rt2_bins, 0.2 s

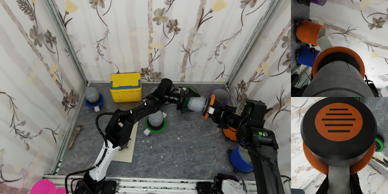R 284 -253 313, 76 45 -47, -62 28 -73, 30. L 368 -204 261, -21 -97 -7, 28 -13 95, 88. Camera -133 39 920, 63 2 -77, 2 -100 -1

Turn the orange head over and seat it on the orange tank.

0 128 128 128 128 128 128 223 128 128 128 128 128 128 76
